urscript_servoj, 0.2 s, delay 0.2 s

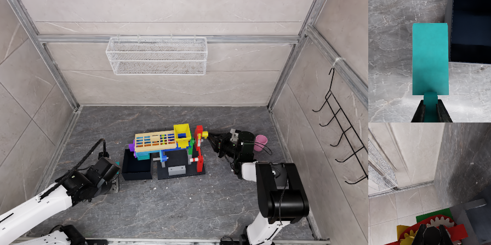R joints 1 96 36 44 -41 88, 416 -187 150, 71 67 -22, -26 -3 -96, 15. L joints -36 61 39 -47 -19 -39, 216 215 110, 47 6 -88, 13 -99 1, 14. Camera -115 -77 873, 65 1 -76, 1 -100 0
servoj([0.0185, 1.6805, 0.6241, 0.7705, -0.7148, 1.5356]) # right
rq_move(213) # right
servoj([-0.6318, 1.0594, 0.6847, -0.8227, -0.3384, -0.6885]) # left
rq_move(218) # left

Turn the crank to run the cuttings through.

servoj([0.0028, 1.5933, 0.5506, 0.7532, -0.7295, 1.5299]) # right
rq_move(220) # right
rq_move(255) # left
